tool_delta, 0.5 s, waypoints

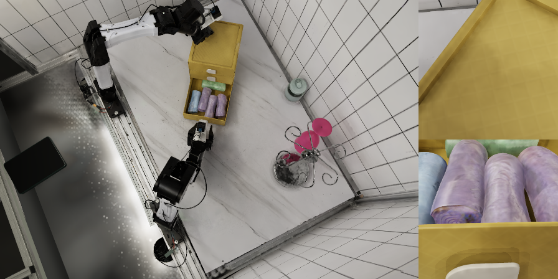R -24 1352 373, 20 38 90, 98 -1 -21, 59. L 4 1155 707, 64 73 26, 37 0 -93, 0. Camera 1391, 0 97 23, 100 0 0

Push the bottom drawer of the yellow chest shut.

R506498501501503500501 L491500504501496500500
